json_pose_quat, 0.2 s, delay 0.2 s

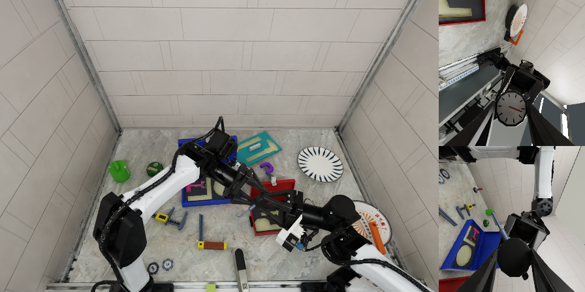R 187 -73 278, 28 96 5, 13 -9 99, 50. L 208 -52 279, -40 -84 -37, 34 -51 79, 49. Camera -122 66 886, 65 -1 -76, -1 -100 1
{"right": {"position": [0.187, -0.073, 0.278], "rotation": [0.049, 0.148, 0.672, 0.724], "gripper": 0.050}, "left": {"position": [0.208, -0.052, 0.279], "rotation": [0.494, 0.825, 0.047, -0.270], "gripper": 0.049}}

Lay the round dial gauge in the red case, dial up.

{"right": {"position": [0.186, -0.074, 0.276], "rotation": [0.045, 0.151, 0.673, 0.722], "gripper": 0.061}, "left": {"gripper": 0.043}}
